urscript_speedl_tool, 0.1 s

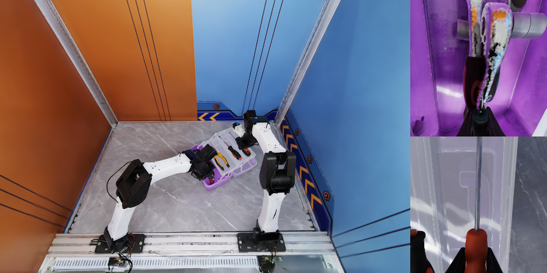R 200 755 567, -10 97 22, 89 -1 45, 24. L 15 830 447, 30 92 24, 77 -38 52, 15. Camera 883, 0 76 65, 100 0 0

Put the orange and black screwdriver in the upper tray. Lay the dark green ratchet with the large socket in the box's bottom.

speedl(in_tool([0.000, 0.000, -0.004, 0.00, 0.00, 0.00]), a=5) # right
rq_move(255) # right
speedl(in_tool([0.001, 0.005, 0.025, 0.00, -0.06, 0.21]), a=5) # left
rq_move(255) # left
